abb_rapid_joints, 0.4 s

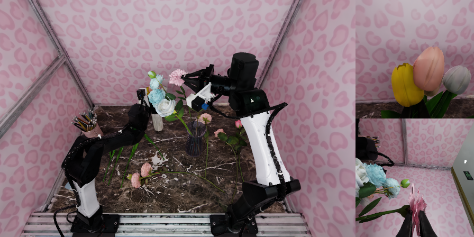R joints 13 91 120 -36 -55 -101, 342 -87 536, 36 93 -7, -4 9 100, 11. L joints -28 110 73 42 -21 -5, 535 82 282, 99 -14 5, -15 -98 13, 7. Camera -125 -67 885, 65 1 -76, 0 -100 -1
T_ROB_R: MoveAbsJ [13.3,91.3,120.5,-36.0,-54.9,-100.5], vmax, fine, tool0;
T_ROB_R: g_MoveTo 11.3;
T_ROB_L: MoveAbsJ [-27.7,109.9,72.8,41.5,-20.6,-5.4], vmax, fine, tool0;
T_ROB_L: g_MoveTo 6.9;

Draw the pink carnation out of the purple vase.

T_ROB_R: g_MoveTo 0.0;
T_ROB_L: MoveAbsJ [-28.2,111.2,72.6,42.1,-21.0,-5.5], vmax, fine, tool0;
T_ROB_L: g_MoveTo 0.0;
